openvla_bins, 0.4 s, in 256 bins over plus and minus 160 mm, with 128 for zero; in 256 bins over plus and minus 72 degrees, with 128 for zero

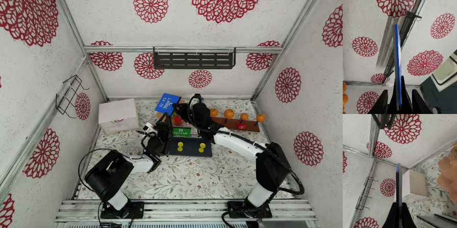R 19 -41 808, -65 -47 59, 41 44 80, 6. L -22 14 794, 19 -89 41, -36 -46 -82, 33. Camera 894, 0 -63 -78

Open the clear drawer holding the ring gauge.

143 131 143 131 153 98 0 108 163 133 117 100 157 94
